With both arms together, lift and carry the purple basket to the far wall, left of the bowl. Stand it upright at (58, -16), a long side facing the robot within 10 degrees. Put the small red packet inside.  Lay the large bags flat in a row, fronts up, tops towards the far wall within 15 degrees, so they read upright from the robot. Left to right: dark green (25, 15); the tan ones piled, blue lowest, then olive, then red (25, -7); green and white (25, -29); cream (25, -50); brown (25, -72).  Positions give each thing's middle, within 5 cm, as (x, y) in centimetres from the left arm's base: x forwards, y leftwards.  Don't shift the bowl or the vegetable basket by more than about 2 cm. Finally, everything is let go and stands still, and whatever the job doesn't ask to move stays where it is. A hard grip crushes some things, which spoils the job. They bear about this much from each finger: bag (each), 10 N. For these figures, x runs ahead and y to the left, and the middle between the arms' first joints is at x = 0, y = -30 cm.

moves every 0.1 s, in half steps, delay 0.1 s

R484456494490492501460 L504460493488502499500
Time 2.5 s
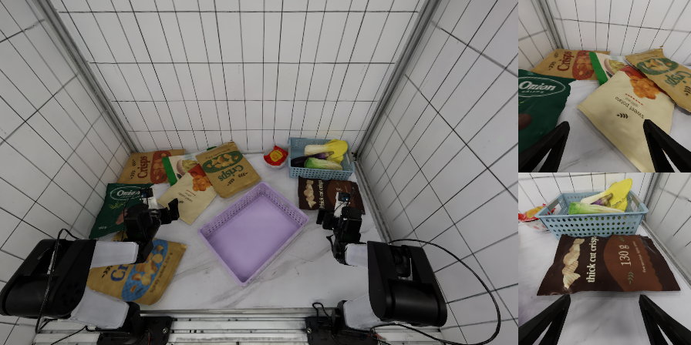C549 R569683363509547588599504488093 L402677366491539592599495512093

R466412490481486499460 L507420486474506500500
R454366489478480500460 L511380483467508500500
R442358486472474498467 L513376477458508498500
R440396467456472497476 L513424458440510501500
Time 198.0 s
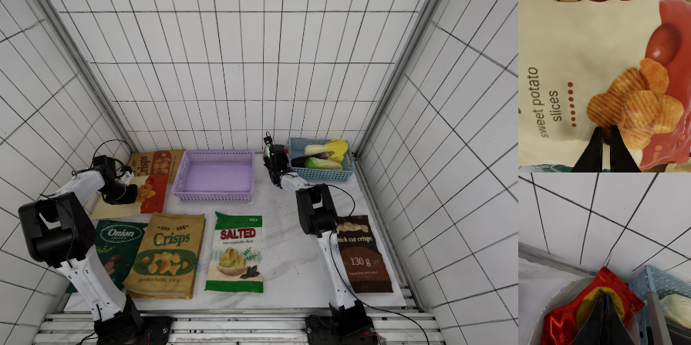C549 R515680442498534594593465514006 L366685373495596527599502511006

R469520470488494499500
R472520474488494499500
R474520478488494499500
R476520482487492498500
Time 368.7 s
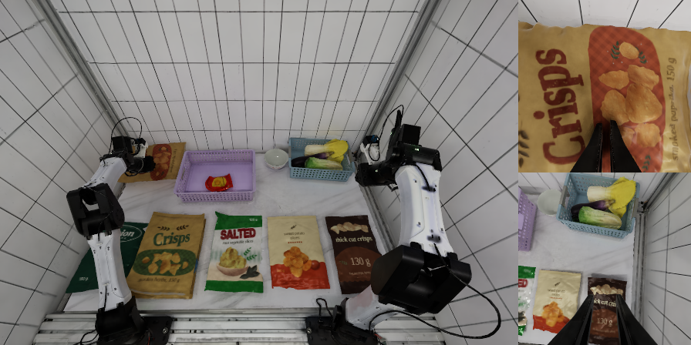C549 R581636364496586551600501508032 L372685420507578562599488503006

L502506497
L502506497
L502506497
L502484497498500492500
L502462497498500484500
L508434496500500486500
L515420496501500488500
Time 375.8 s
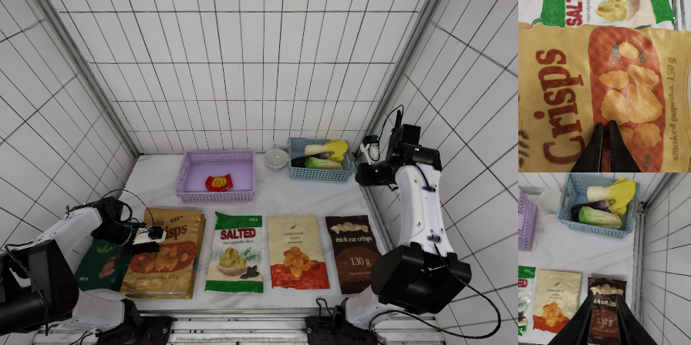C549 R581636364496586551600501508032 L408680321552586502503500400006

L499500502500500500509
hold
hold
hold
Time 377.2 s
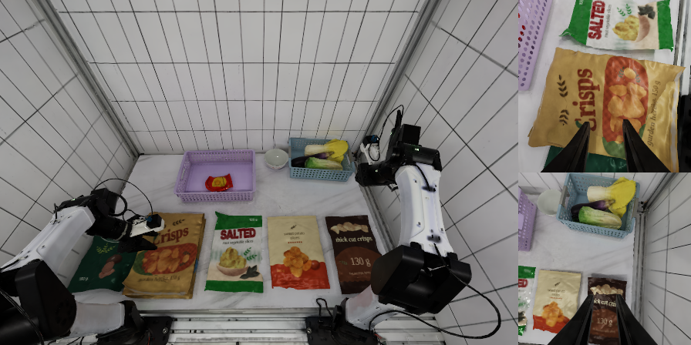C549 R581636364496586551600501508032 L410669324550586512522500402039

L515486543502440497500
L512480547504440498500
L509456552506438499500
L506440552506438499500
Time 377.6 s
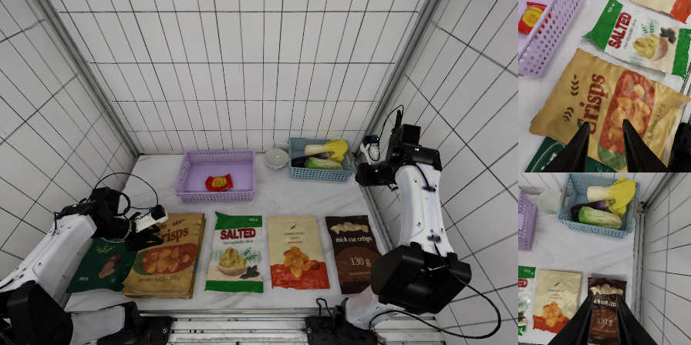C549 R581636364496586551600501508032 L413667327548585524547498412039

L502424552504436501500
L498406557508436503500
L496398557509434504500
L495398552507432504500
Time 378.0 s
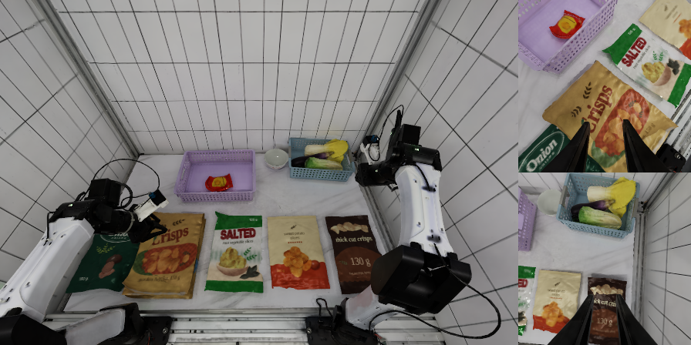C549 R581636364496586551600501508032 L417654333540584537570497429039

L493400546505432503500
L492402545505432503500
L486432536504446505500
L481466528502462504500
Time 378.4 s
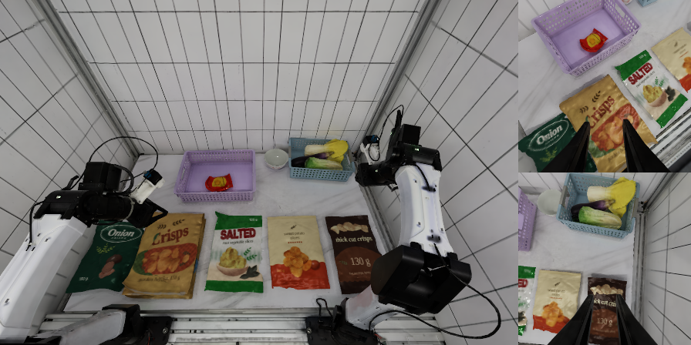C549 R581636364496586551600501508032 L420638337530583547586498449039

L478494522501474506500
L482498519503484507500
L486492522507488507500
L487490523508492506500
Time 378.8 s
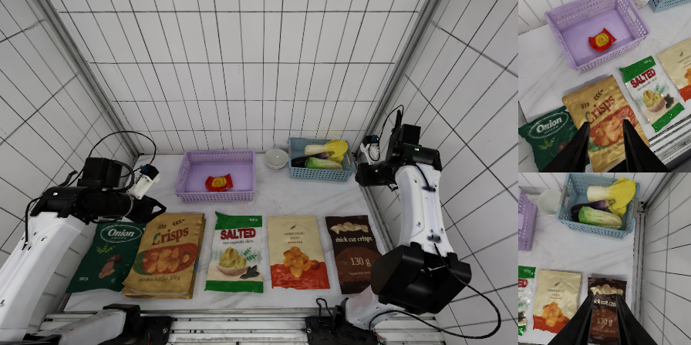C549 R581636364496586551600501508032 L419639337526585546590497456039

L490488522509494504500
L494488520509496504500
L497488515509498501500
L499490512506500502500
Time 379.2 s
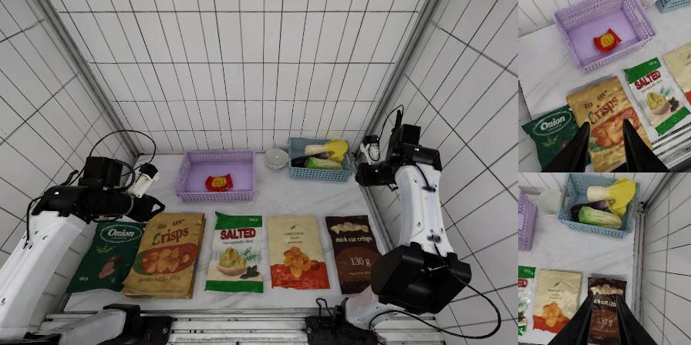C549 R581636364496586551600501508032 L417638339522584549591500459039

L501494506
L502496501
hold
hold
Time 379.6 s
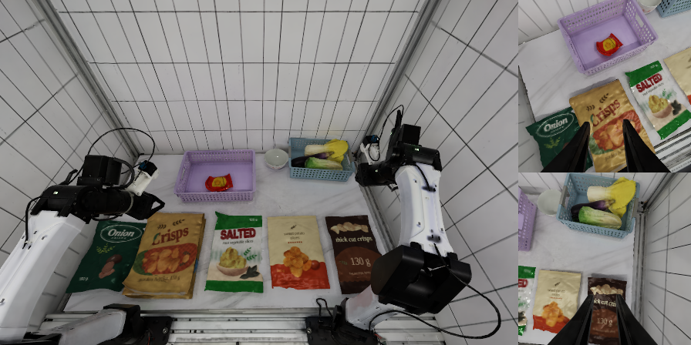C549 R581636364496586551600501508032 L417637340522583551591501459039

hold
hold
hold
hold
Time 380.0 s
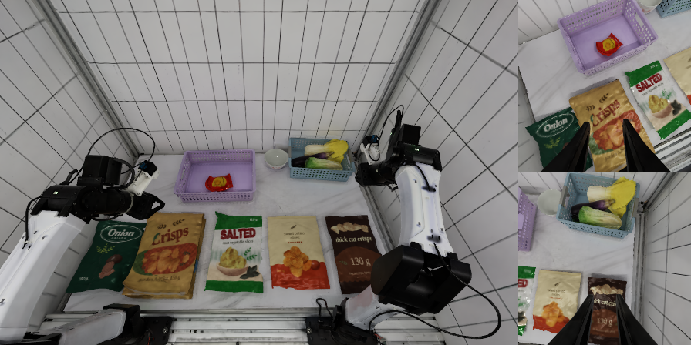C549 R581636364496586551600501508032 L417637340522583551591501459039

hold
hold
hold
hold
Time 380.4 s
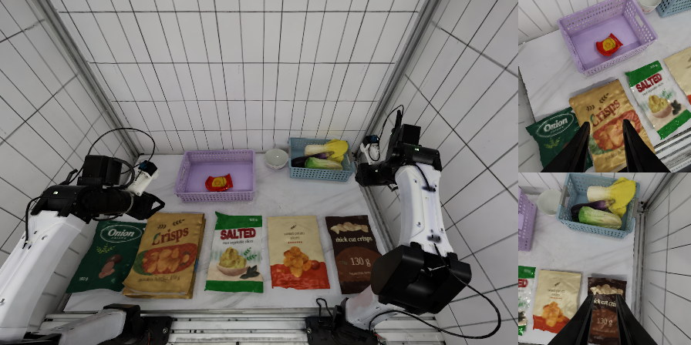C549 R581636364496586551600501508032 L417637340522583551591501459039

hold
hold
hold
hold
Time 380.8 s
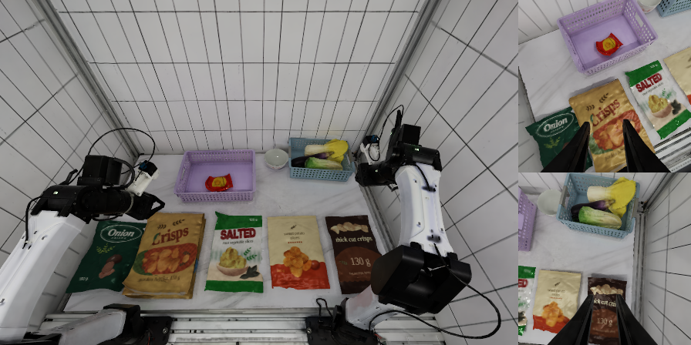C549 R581636364496586551600501508032 L417638340522584550591501459039

done
